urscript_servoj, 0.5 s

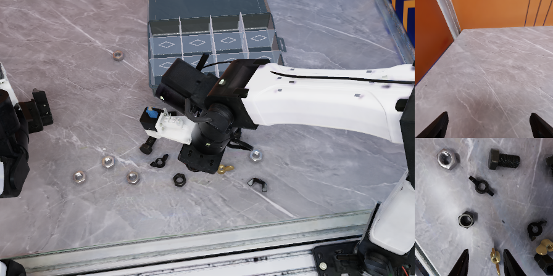R joints 52 98 67 -44 -3 -12, 213 -18 66, 12 23 -97, 90 -44 0, 40. L joints -3 91 22 46 -17 0, 385 332 78, 89 25 -37, 22 -97 -13, 95. Camera -101 6 706, 48 -7 -87, -14 -99 0
servoj([0.9096, 1.7082, 1.1773, -0.7759, -0.0531, -0.2048]) # right
rq_move(148) # right
servoj([-0.0541, 1.5870, 0.3885, 0.8053, -0.3044, 0.0085]) # left
rq_move(0) # left

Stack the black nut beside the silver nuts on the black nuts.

servoj([0.9675, 1.7557, 1.1786, -0.7035, -0.0566, -0.2054]) # right
rq_move(146) # right
